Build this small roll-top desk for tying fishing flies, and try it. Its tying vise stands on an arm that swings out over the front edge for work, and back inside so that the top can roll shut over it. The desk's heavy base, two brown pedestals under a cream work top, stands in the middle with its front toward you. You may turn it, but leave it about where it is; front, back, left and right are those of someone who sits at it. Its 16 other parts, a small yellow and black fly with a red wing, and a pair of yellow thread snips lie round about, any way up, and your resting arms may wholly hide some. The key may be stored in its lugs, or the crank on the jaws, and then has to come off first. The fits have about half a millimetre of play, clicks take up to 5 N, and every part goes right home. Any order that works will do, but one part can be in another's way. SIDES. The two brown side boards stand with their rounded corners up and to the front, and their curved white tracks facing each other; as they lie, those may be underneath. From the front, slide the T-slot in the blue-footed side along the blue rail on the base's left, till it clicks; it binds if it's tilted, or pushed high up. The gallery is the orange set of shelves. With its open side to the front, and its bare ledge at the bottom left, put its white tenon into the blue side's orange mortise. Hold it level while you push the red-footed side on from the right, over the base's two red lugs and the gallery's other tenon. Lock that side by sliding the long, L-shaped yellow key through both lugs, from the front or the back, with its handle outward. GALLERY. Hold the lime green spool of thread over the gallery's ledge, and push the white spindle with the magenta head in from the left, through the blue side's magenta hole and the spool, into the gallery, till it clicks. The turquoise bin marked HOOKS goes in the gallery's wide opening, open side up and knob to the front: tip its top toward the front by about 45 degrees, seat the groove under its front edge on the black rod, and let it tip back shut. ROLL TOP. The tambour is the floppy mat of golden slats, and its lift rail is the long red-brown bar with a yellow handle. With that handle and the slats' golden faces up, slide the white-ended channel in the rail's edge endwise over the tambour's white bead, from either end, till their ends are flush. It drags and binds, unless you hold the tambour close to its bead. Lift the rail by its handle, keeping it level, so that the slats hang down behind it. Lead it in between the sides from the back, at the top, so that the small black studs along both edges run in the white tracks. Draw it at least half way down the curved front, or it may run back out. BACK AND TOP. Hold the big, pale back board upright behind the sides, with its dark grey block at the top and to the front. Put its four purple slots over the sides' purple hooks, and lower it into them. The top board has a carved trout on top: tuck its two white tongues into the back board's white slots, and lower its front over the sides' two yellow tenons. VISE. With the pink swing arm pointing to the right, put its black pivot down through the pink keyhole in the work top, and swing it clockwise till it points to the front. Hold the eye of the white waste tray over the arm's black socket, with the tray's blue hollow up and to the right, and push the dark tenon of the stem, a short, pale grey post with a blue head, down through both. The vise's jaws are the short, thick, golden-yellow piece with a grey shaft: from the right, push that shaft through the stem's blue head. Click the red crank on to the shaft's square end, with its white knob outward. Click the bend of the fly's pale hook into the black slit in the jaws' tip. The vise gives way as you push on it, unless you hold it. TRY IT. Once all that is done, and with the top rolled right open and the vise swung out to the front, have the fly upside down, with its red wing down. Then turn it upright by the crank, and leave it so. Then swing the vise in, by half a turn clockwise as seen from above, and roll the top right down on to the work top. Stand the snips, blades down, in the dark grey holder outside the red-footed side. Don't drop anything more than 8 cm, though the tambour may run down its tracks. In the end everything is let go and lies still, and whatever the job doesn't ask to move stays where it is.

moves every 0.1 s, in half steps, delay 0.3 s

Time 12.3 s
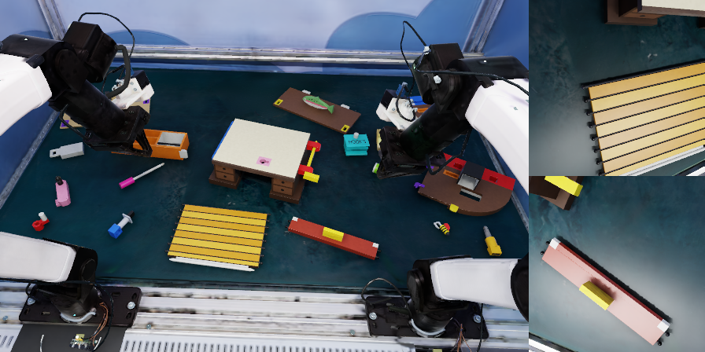C548 R556632370464591522592532522000 L454630379541588525589468468000

R464526567514480529500 L542542540505522464500
R463540574512480532500 L543556545502524462500
R471528562511484526500 L534546531501520469500
R471526562514484529500 L536542532504520469500
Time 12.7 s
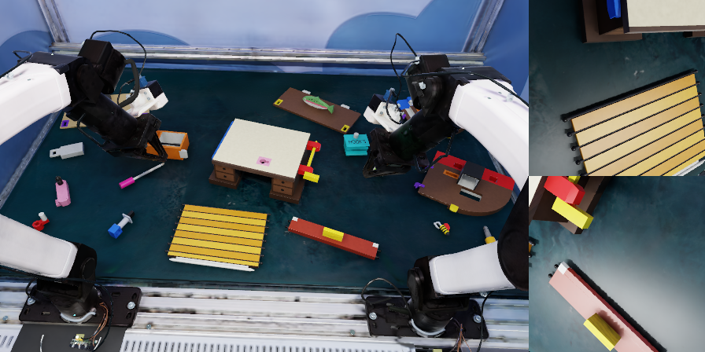C548 R552640378453587518587541528000 L459639385552583520582457462000

R468524565516482530500 L539540535505520464500
R465540571512480532500 L540554539502522462500
R470530557510482528500 L532546527500518467500
R470524560513484528500 L530538524503516467500
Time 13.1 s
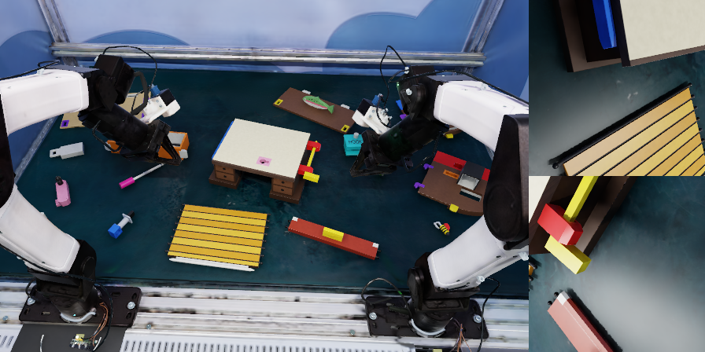C548 R549647385445582515581549531000 L463647390562577514574449457000

R470518570516484530500 L531530525504516466500
R467524578514484532500 L531538528502518464500
R465522590514484532500 L530538527501518466500
R463512588516484530500 L527524530504516469500
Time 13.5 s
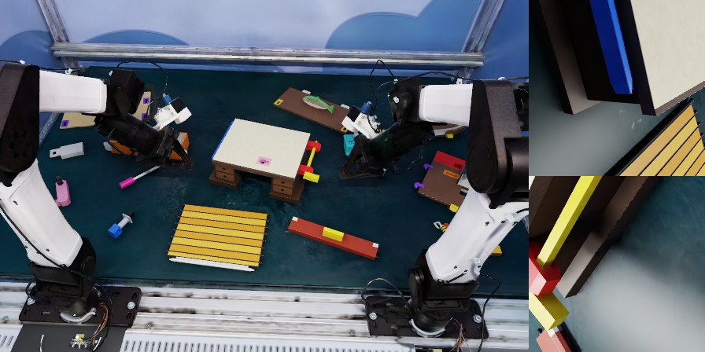C548 R545656392437577508574557535000 L467655395571570508564440453000

R465504584517486529500 L526510528508512470500
R467496572515488525500 L519502520507510474500
R470490560512490522500 L515500511505508477500
R471484552511490518500 L513498506502506480500
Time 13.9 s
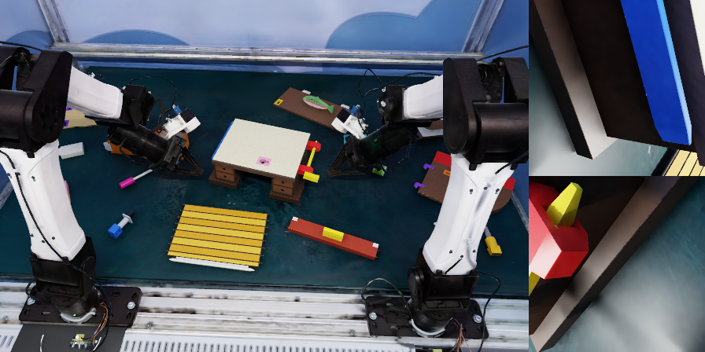C548 R541665403429570505566564539000 L471664399578563500555432451000

R472484542509492517500 L510496504500506482500
R476486535508492515500 L509496502499504483500
R480488528506494514500 L507496501499504486500
R482488526506494514500 L507496498499504486500
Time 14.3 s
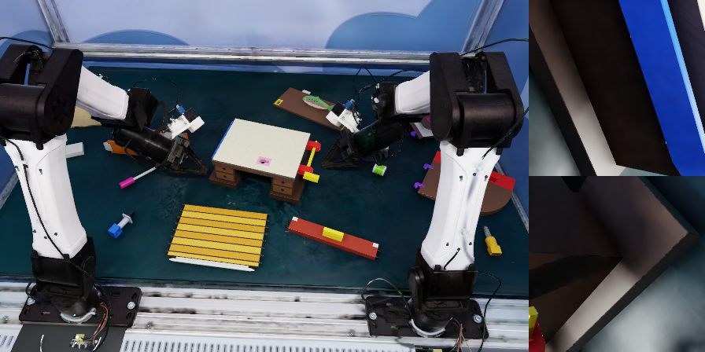C548 R539667411425566505562566542000 L473666402581558499549431448000

R482488526506494514500 L507498498498504487500
R480488528506494514500 L507498498496504486500
R482488526505494512500 L507498498496504486500
R483486519505494512500 L507496495496504486500
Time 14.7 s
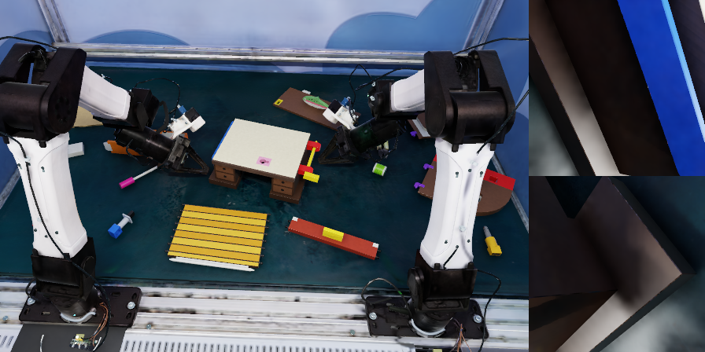C548 R537668415424565504560567543000 L474666403582557499547430446000

R485484513505496512500 L505494494498502487500
R488484508503496511500 L504494493498502487500
R488484508503496511500 L504494493498502487500
R489484509503496511500 L502496491497502489500
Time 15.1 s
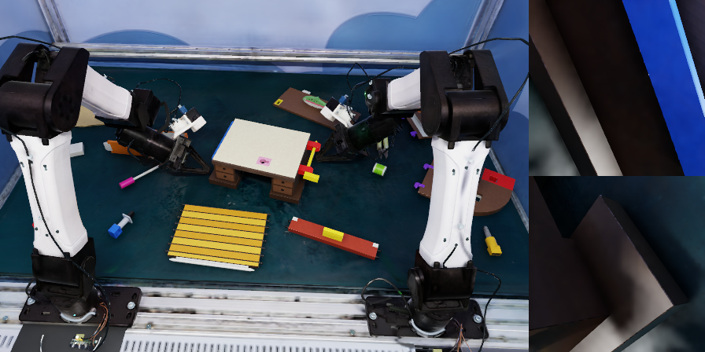C548 R536668417424565504559567544000 L474667403583556498546430446000

R488484508503496511500 L501498493495500493500
R492488506503496508500 L500500494
R494492503502496507500 L498502496
R497498500 L498504496
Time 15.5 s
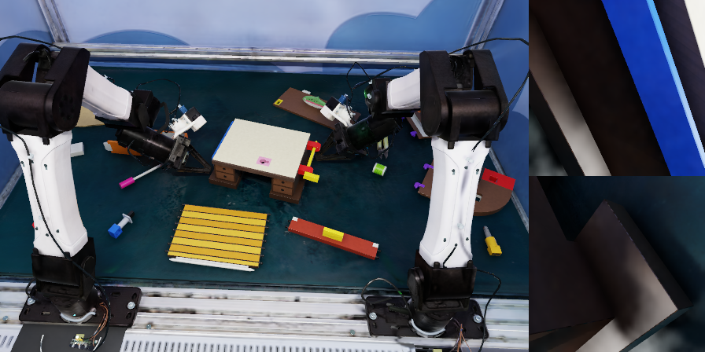C548 R536667417423563504558568545000 L475666403585553497543428446000

L498504496
L498504496
L500504497
hold
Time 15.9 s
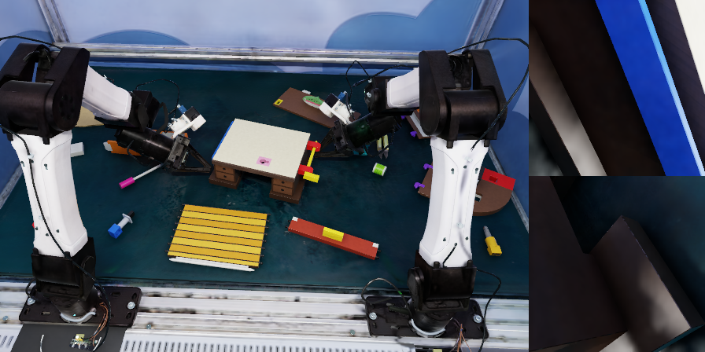C548 R535666418420560503554570547000 L475665403586551497542427446000

hold
hold
hold
R496500502 L507500498
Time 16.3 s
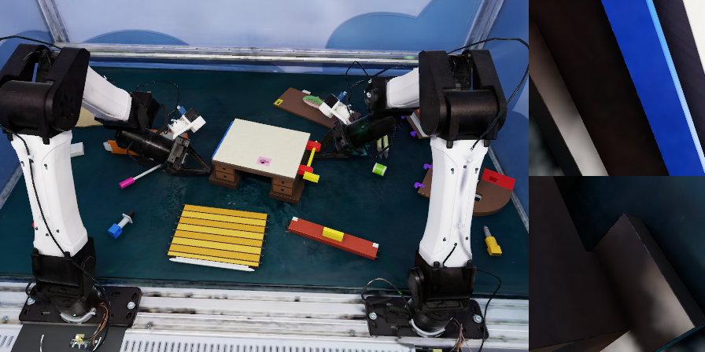C548 R535666418420560503554570547000 L475666402586551497542426447000

R490500502 L515500495
R483498504 L521500492
R479498505 L524498492
R479496508 L524492492
R482496511 L518486492506502500500
R485494516 L515484492508502500500
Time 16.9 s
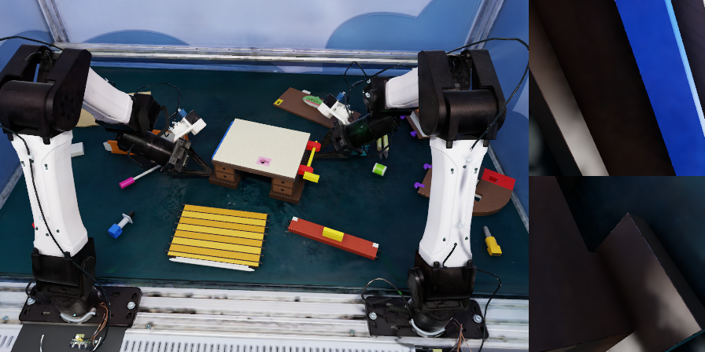C548 R533666417420560502554570547000 L476667401586551496542425449000

R487492518504502501500 L514484488507502498500
R487492520 L516484485507502498500
R485492519504500504500 L519482482506504500500
R484492523 L520482478506504500500
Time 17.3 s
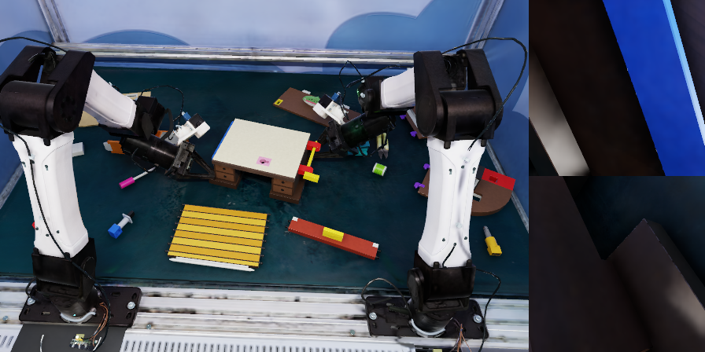C548 R531666417420560501554571546000 L478668400586550496542425449000

R480492528506500503500 L524482473503506500500
R477492531507500504500 L525482469503506500500
R476492532510498504500 L528482466501508499500
R475490531513498504500 L528482466500508497500
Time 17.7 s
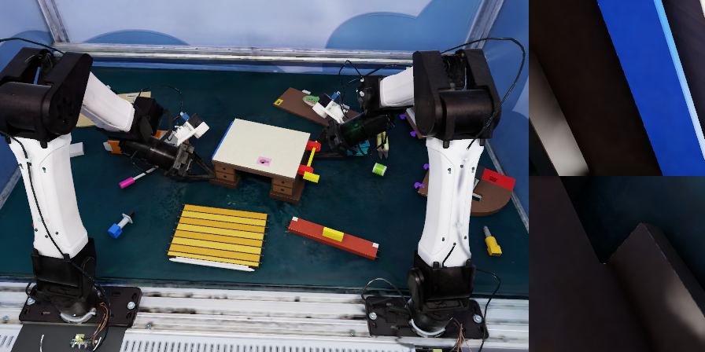C548 R531666417420560500554572544000 L478668400586551499543426448000

R472490531513498504500 L532482462498510496500
R470488533514498505500 L535482459497510494500
R470488533516496503500 L535482459497512494500
R468488536516496503500 L537482456497514494500
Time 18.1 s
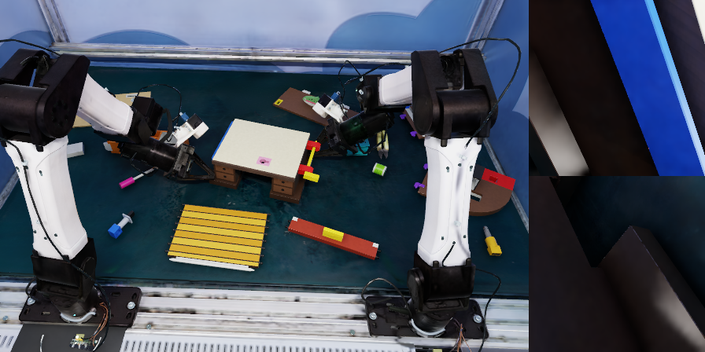C548 R531666418420560499555573541000 L478667399585552502545428447000

R465488536517496505500 L539482451497514494500
R465488533517496505500 L540482453495514493500
R465486530517496505500 L539482454495514493500
R465486527517494505500 L538482458494516492500
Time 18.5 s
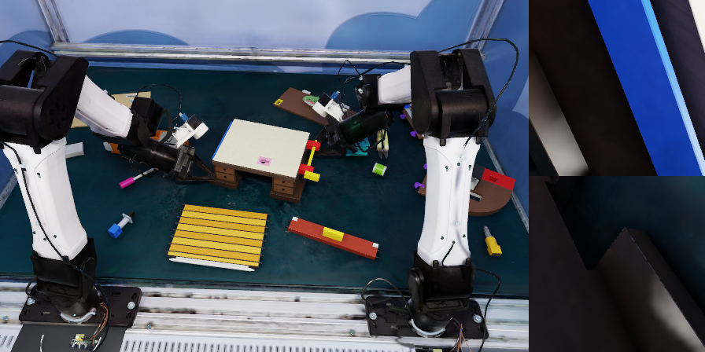C548 R531666419421561499555573540000 L478667399585553504547429447000

R465486527517494505500 L538482458494516492500
R466486526519494506500 L536482460495516493500
R464486524519494506500 L536482460497516492500
R464486524519494506500 L536482460497516492500
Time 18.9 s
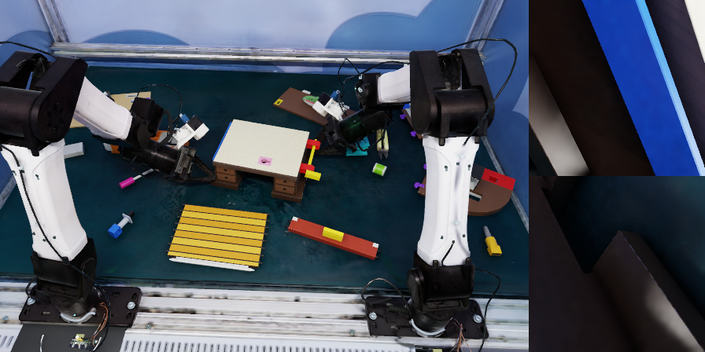C548 R531666420421561499556573539000 L478667398584553505547430447000

R464486524519494506500 L536482460497516492500
R464486524519494506500 L535482459494516492500
R464486524519494506500 L535482459494516492500
R464486524519494506500 L535482459494516492500
R464486524519494506500 L536482460495516493500
R464486524519494506500 L536482460495516493500
R464486524519494506500 L535482459495516493500
R500500500500500500500 L500500500500500500500
hold
L503500497
L504500496
L504500496
R514492502 L481480494500502500540
R531486504 L459460492500502500540
R531484501 L461464492501502501540
R544460505 L447452484505502512529
R553438504499500499500 L441422473511502515523
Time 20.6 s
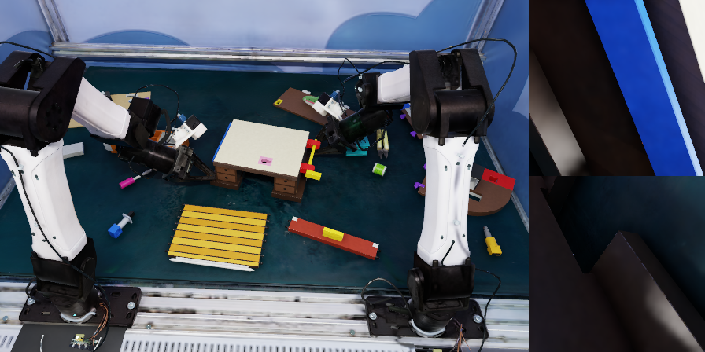C548 R531666420421561499556573540000 L477666397586551503545427449025

R553416504500498494500 L452418467517504523510
R551406497498498490500 L465438461519506530500
R546406488495498488500 L476470454515506537500
R534430480495498488500 L483490468510504531500
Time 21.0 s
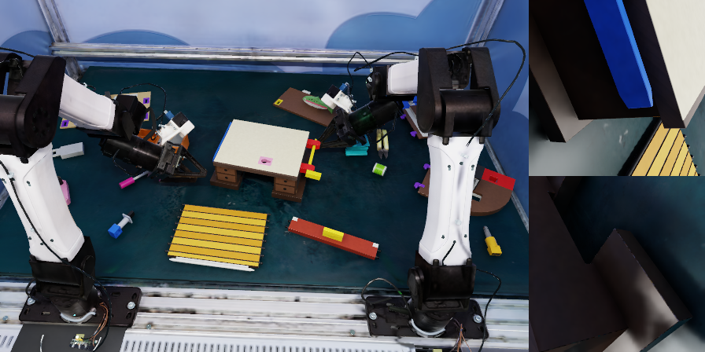C548 R537661423421561500556572541000 L470659393584554503547428450068

R533426473496498475500 L490510472513502536500
R534420466498498463500 L496526478518500543500
R528428472501498466500 L496522486516498536500
R520440466508500459500 L499522504525492538500
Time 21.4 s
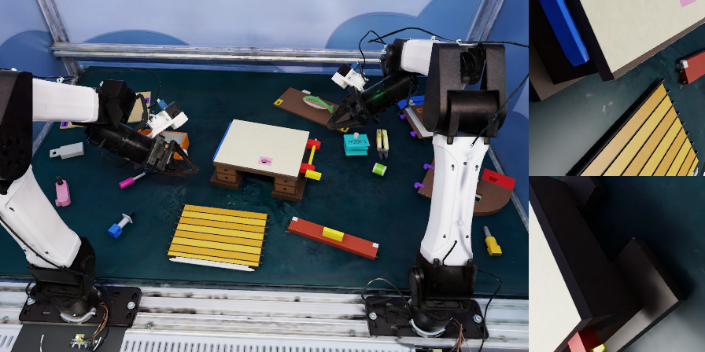C548 R542650425423563499557570542000 L467653388577563505555438444068

R509462457508500453500 L501524520533486541500
R500486452510504444500 L507528522540482545500
R499500453514508443500 L510522531546478542500
R502512462521516444500 L509510546554470535500
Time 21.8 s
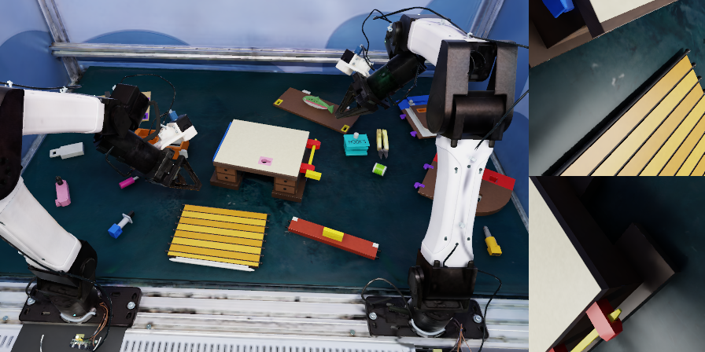C548 R545641423432574501566560545000 L469658382565575506563450440068

R506514476530520446500 L508498553558466531500
R508512485537526450500 L510480555562460524500
R507504495544528454500 L511464559566458516500
R507494501550532459500 L510448555567454507500
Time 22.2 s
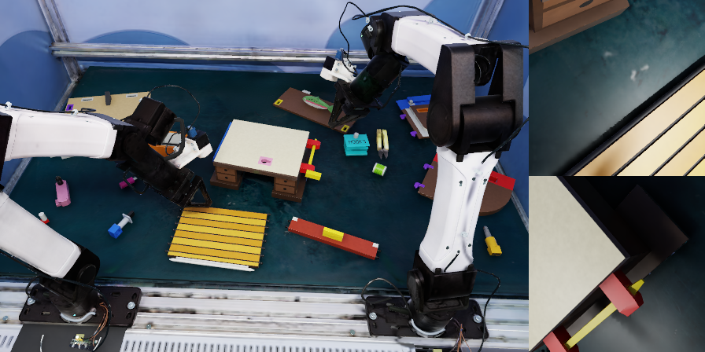C548 R541642414452588503577541549000 L472665379548585519572474435068

R507484507556534465500 L508436551568452499500
R510472509560536473500 L507426546568450491500
R513462512561538477500 L505420542567450485500
R516450512564540485500 L505418539565448478500
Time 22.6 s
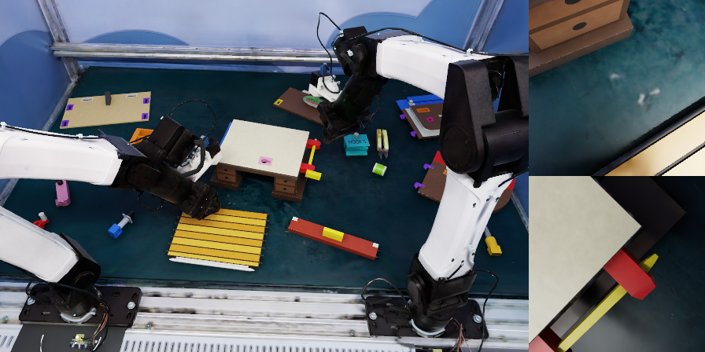C548 R538646407472594518586516549000 L475665380536583543579497439068

R516442509566540490500 L503418535562448473500
R519436506566542495500 L506430538559450467500
R520428505567542501500 L506442541558450463500
R521428500566542508500 L508462545546456467500
